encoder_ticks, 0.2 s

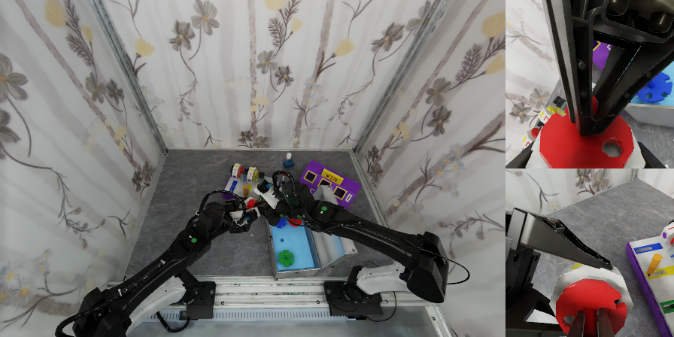R joints 52 77 60 -13 -12 0, 232 48 245, 34 79 -52, 88 -46 -12, 12. L joints -40 50 30 -1 8 41, 237 82 223, 63 -69 -35, -72 -35 -60, 75. Camera -127 73 901, 63 -1 -77, -1 -100 1
2641,2923,2735,1899,1909,2050,12,1598,2613,2388,2040,2139,2513,75

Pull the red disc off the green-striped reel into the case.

2639,2935,2761,1860,1908,2038,0,1597,2614,2371,2057,2118,2500,34
